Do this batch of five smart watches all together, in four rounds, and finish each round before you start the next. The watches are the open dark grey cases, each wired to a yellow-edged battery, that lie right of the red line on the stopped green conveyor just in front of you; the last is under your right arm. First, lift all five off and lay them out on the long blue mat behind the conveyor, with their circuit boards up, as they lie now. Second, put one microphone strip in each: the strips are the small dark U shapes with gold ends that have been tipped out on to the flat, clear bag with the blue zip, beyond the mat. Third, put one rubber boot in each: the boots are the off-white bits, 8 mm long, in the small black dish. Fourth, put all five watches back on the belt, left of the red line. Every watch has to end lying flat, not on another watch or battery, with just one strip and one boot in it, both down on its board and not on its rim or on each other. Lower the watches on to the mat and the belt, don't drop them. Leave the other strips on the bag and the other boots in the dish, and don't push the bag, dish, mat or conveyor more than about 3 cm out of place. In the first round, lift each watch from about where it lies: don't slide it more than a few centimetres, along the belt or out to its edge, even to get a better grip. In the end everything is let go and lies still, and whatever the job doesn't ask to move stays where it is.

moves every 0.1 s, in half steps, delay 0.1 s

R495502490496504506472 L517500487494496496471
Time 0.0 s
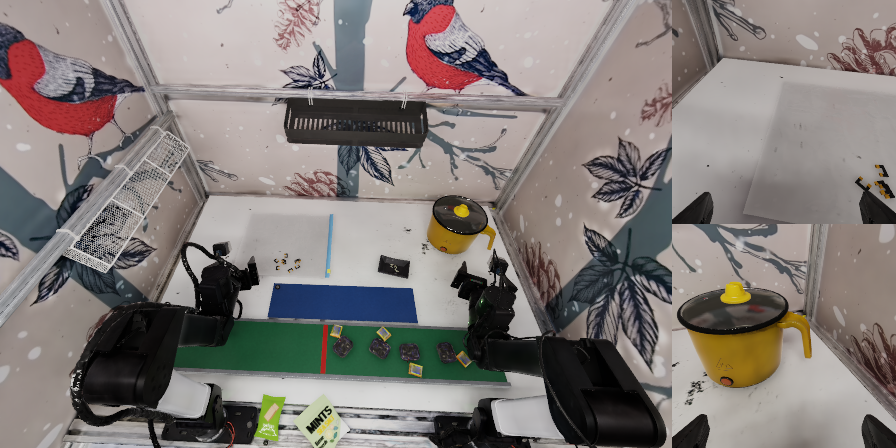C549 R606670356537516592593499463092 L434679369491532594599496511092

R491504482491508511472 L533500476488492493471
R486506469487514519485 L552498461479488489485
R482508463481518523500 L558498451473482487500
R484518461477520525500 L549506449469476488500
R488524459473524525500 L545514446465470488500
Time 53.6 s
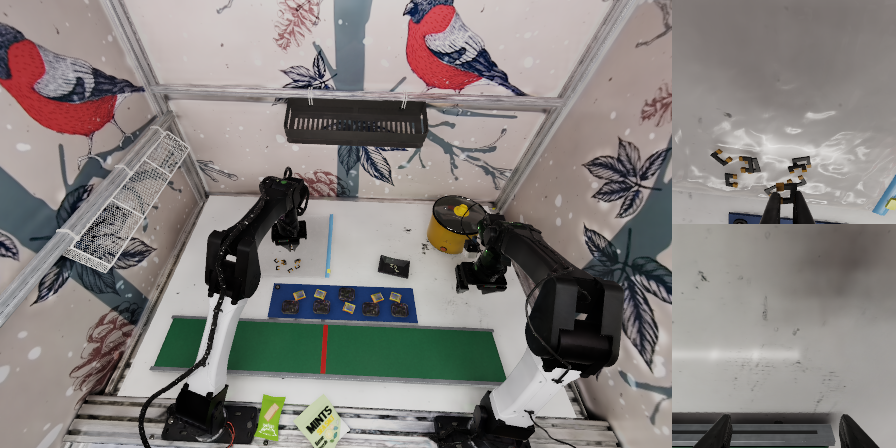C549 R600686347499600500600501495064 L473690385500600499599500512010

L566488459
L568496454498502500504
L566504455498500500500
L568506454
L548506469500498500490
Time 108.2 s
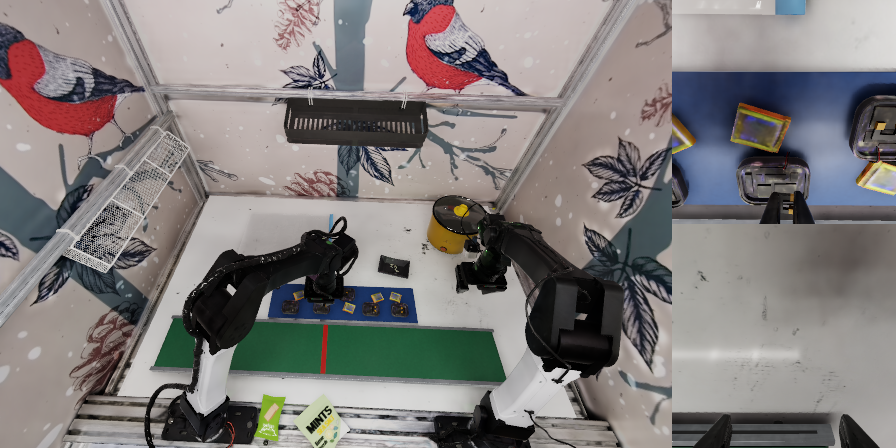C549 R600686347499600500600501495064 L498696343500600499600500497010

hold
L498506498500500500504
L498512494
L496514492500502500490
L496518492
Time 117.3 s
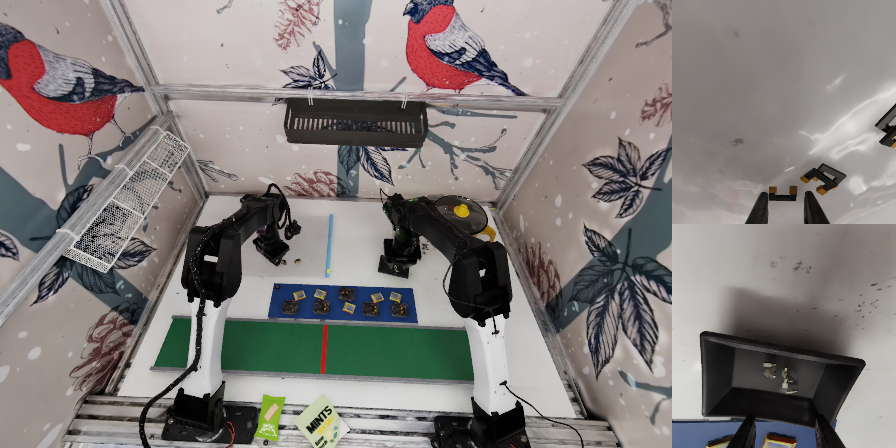C549 R553693372500600499600500495034 L456702381500600498575499433023

L498502500500500500485
L500502498500500500485
L500502496498500500492
L500502496498500500495
L500502496498500500494
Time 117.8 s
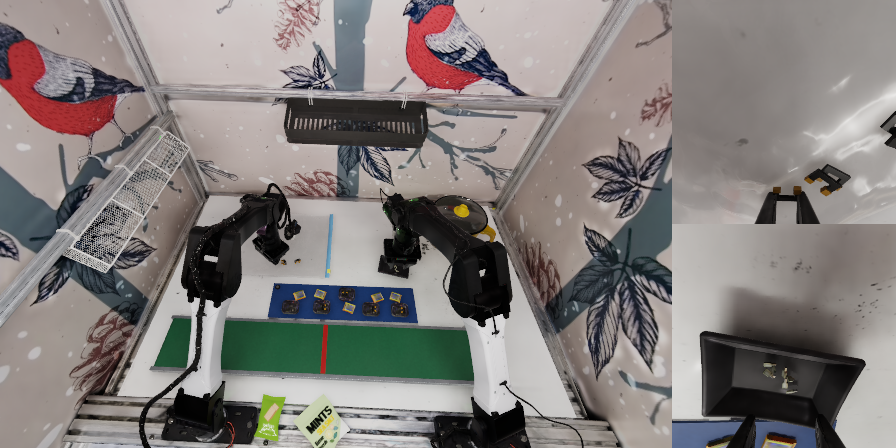C549 R553693372500600499600500495034 L456702381499600499575500434014

L500502496498500500494
L500502496
L500502496
L500484496
L500468498
L502446500
L502426502
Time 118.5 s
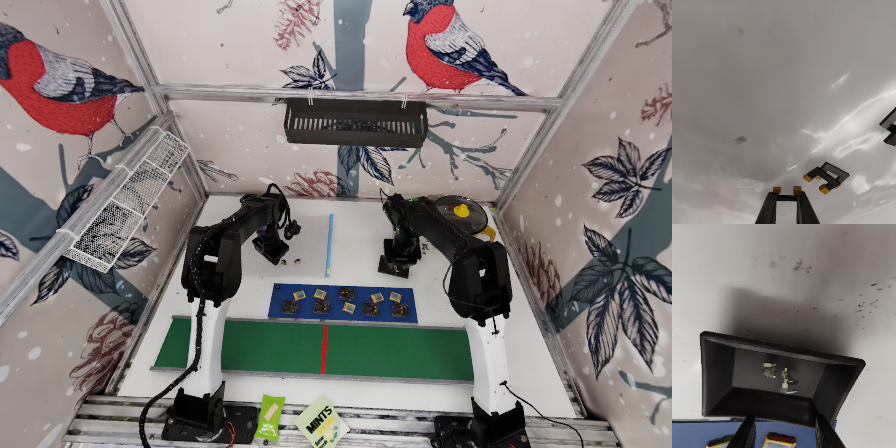C549 R553693372500600499600500495034 L456701381499600498575499434014

L508422496504506498490
L511428481502510498490
L522438453502524498504
L533438436506538498500
L544440426508548496500
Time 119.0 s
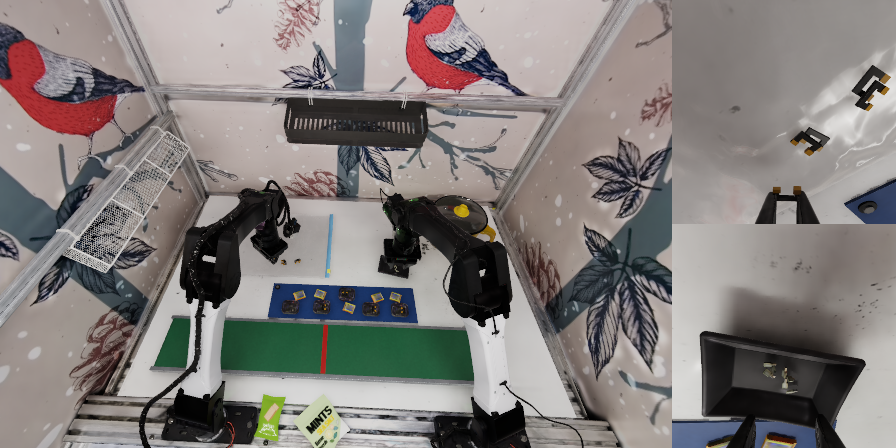C549 R553693372500600499600500495034 L456696376498600493572497431014

L553446435514554493490
L538454468516540493490
L536462466516540493504
L540464462516542493500
L532464468514536493500
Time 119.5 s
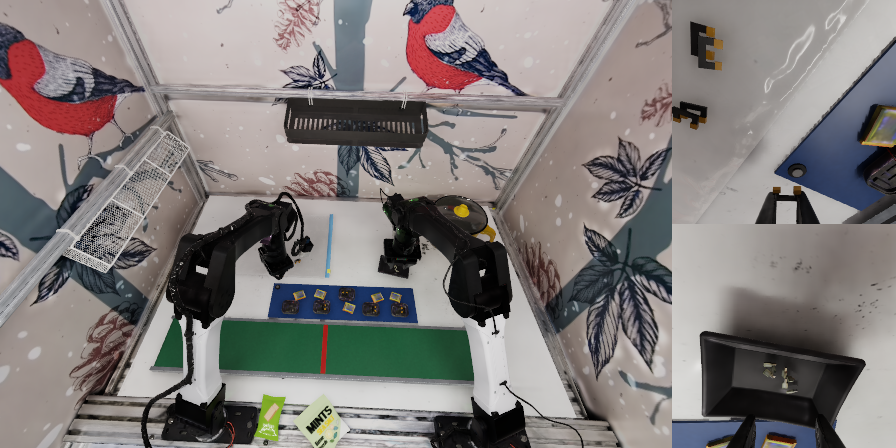C549 R553693372500600499600500495034 L463694360497600492551495414014

L538458464516540493490
L542460460516544491490
L532466464514534493504
L534468466514538493500
L535474472514538491500
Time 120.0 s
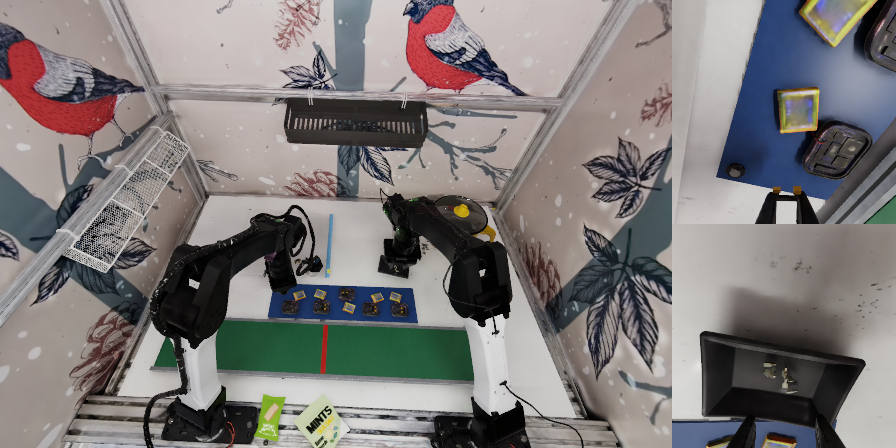C549 R553693372500600499600500495034 L469693349497600494530495405014

L529478474512536493490
L527482479512534493490
L525486489514532491504
L522490493512530491500
L522488499512528491500
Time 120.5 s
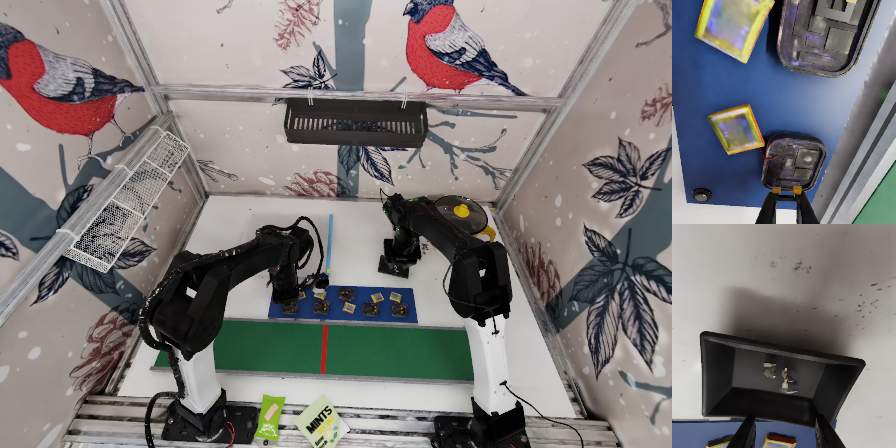C549 R553693372500600499600500495034 L471695343496600494514494401014

L520482507514522491490
L518482507514518491490
L516484509512516491504
L515486511512516493500
L515488511512518493500
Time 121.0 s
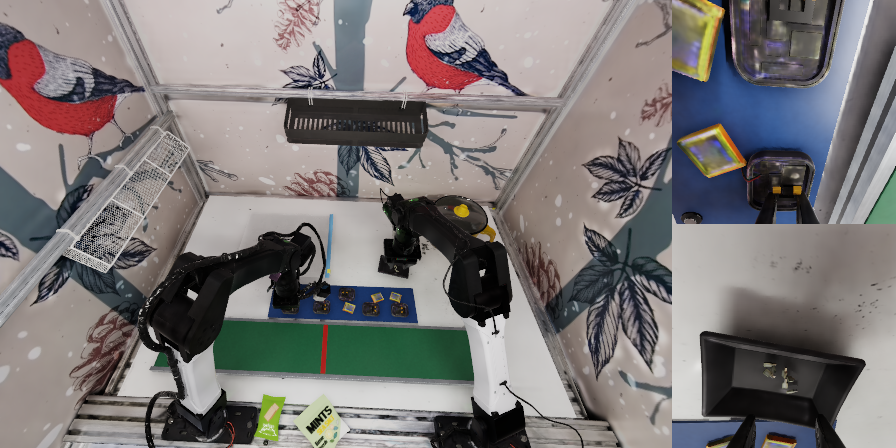C549 R553693372500600499600500495034 L472698341497600494504495400014

L515488511510516493490
L513484509510512493490
L513480511510510493504
L513480509508508494500
L513478509508506496500
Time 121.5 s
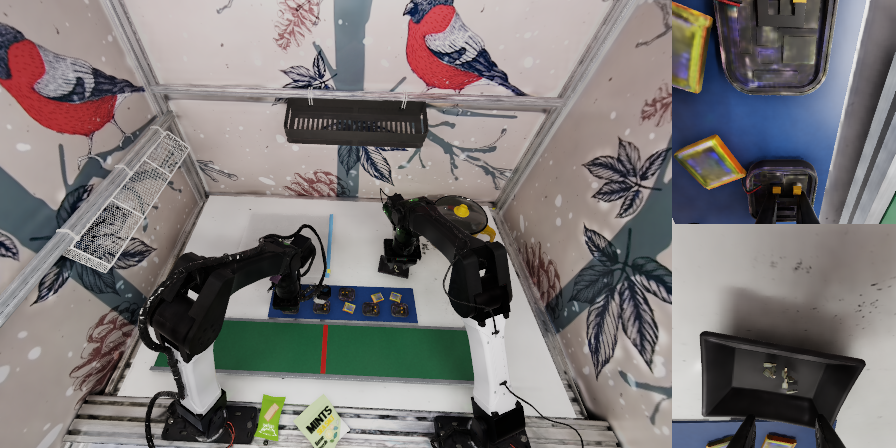C549 R553693372500600499600500495034 L473699341497600496499496400014

L513478509508506496490
L511478509508504496490
L509478510508502496504
L507484510506502496500
L504490508
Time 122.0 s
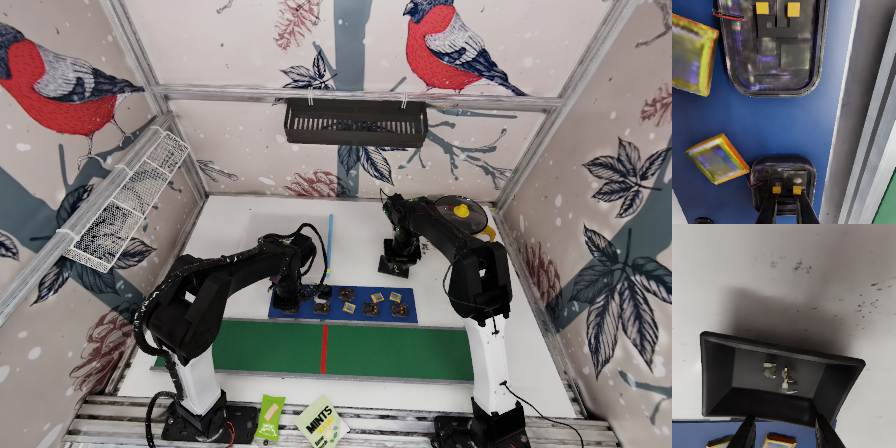C549 R553693372500600499600500495034 L474697342499600499497499400014

L504496506502500498490
L504498504
L502500502500498500504
hold
hold
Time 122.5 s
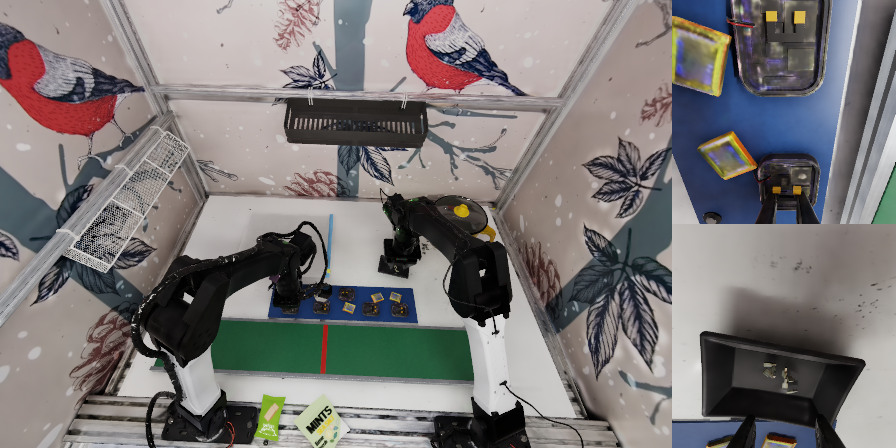C549 R553693372500600499600500495034 L474696343499600500496500400014

L500502498498500500490
hold
L500502498498500500504
L494506496
L490510497500502500500
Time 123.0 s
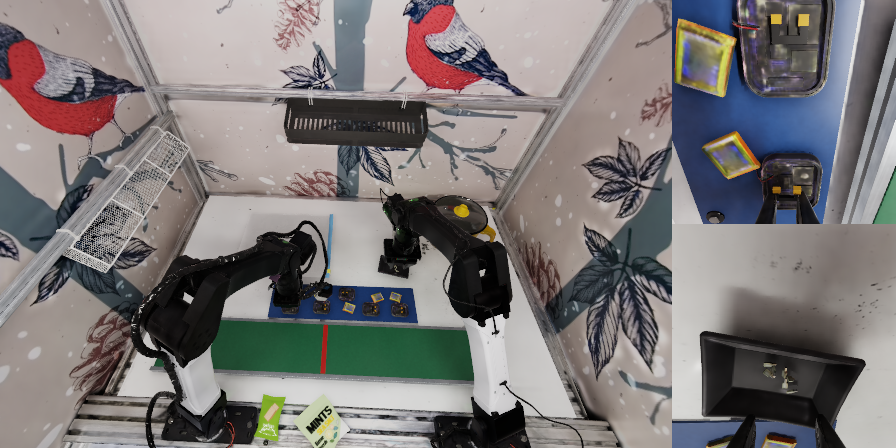C549 R553693372500600499600500495034 L474696343499600500496500400014

L486514497500502500490
L488518493
L490518493498502500504
L490516495
L492514496
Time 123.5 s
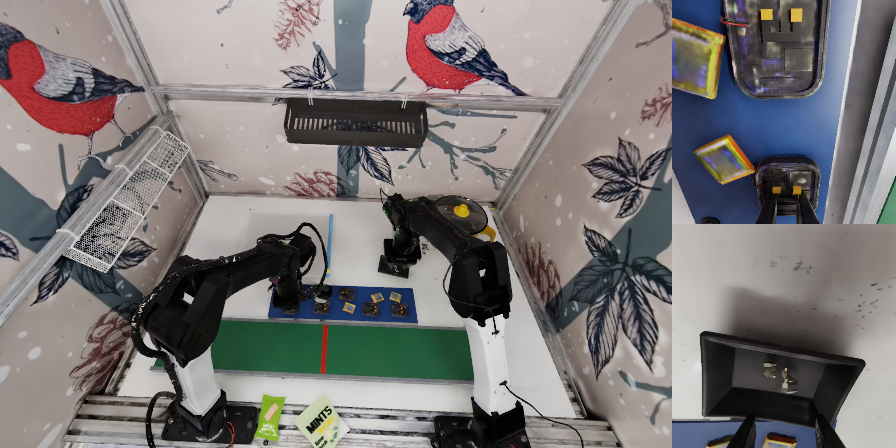C549 R553693372500600499600500495034 L474698342499600500495500400014

L490514495498500500490
L490512493
L488512493496500502504
L487512491
L488512493
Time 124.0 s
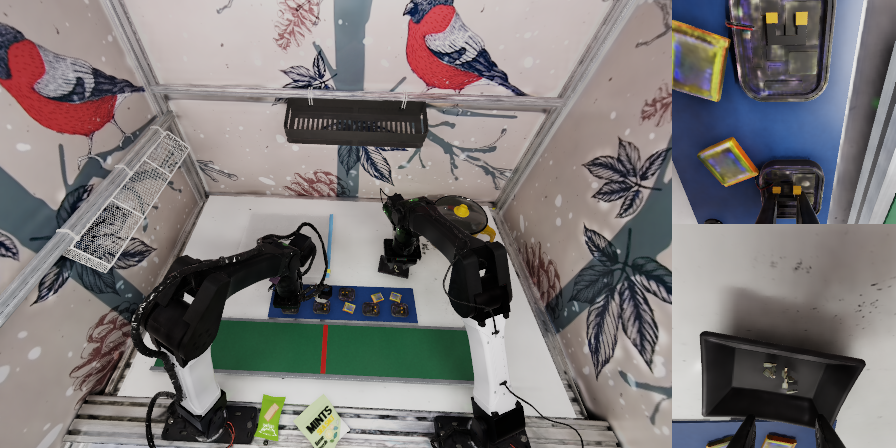C549 R553693372500600499600500495034 L474698343500600501495501400014

L490510493496500502490
L494506496
L498504498498500500504
L500504498
L500504498500500500490
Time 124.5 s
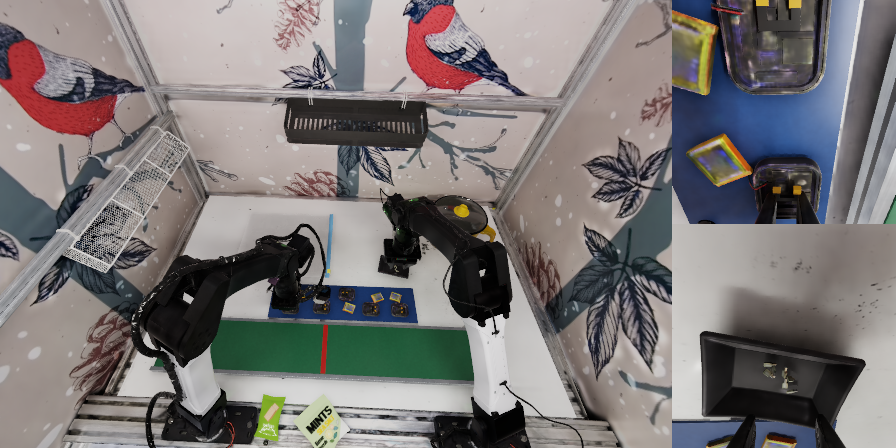C549 R553693372500600499600500495034 L473699342499600500495500400014

L500504498
L500502498500500500504
hold
L502500500500500500490
hold
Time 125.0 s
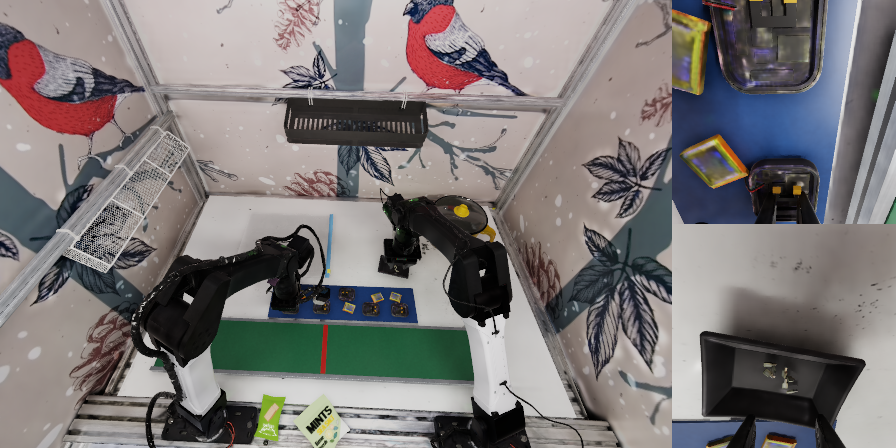C549 R553693372500600499600500495034 L473699342499600499495499400014

L500500500500500500514
L500500500500500500506
hold
hold
hold
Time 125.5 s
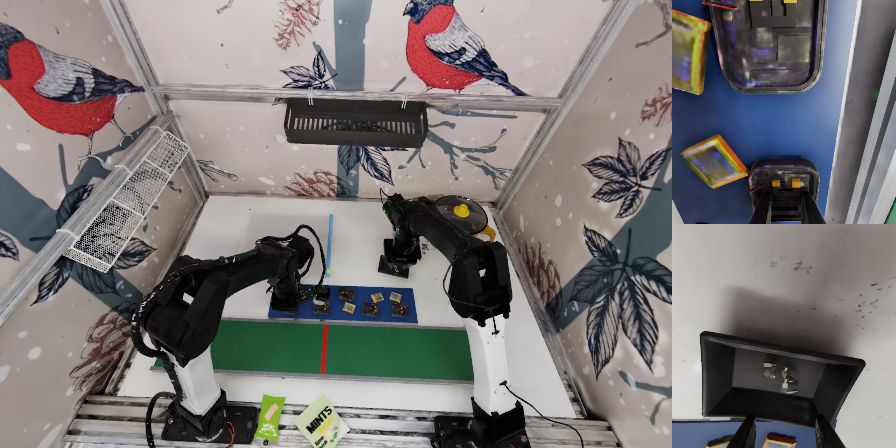C549 R553693372500600499600500495034 L473699342499600499495499400020

hold
hold
R502500500500492500478 L502478500
R504500500500484500478 L500458500
R506500498500468500488 L502430504
R508500498500456500500 L502408504
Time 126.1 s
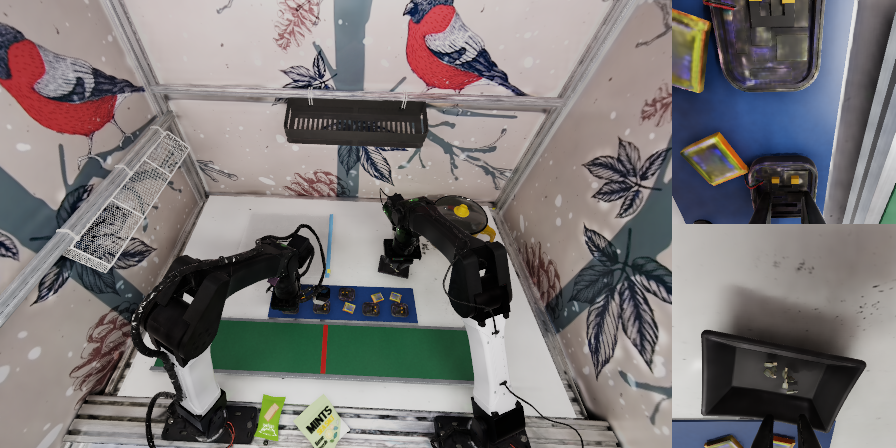C549 R553693372500600499600500498013 L473698342499600499495499400020

R510502497500446500500 L488410503502492498500
R510502497500442500500 L474424495500484500500
R512504495500440500500 L456450492498468500500
R514502495500440500500 L448466493496456500500
R514502495500438500500 L444474497498448500500
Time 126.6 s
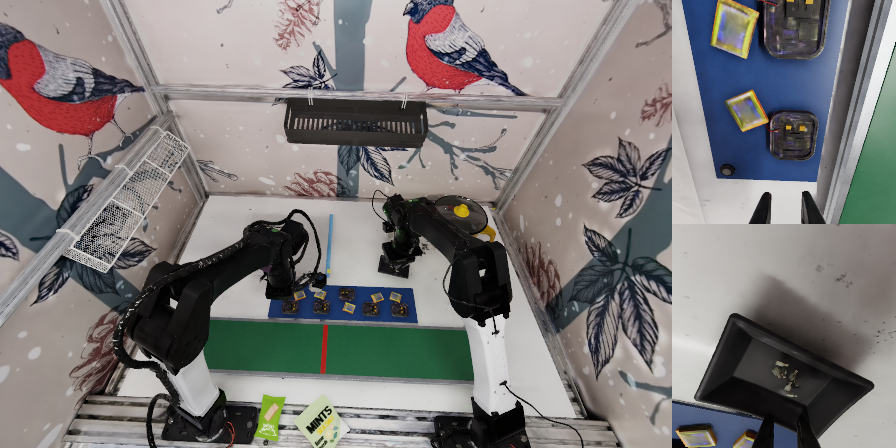C549 R553694371500600498595500532012 L468686344499600500506500400020

R512500497502438502500 L442480497500444500500
R512500497502438502500 L442486495500444500500
R512498497502438500500 L440488493500442500500
R510494501502440502500 L442488495500442500500
R510494501504440502500 L442488497500442500500
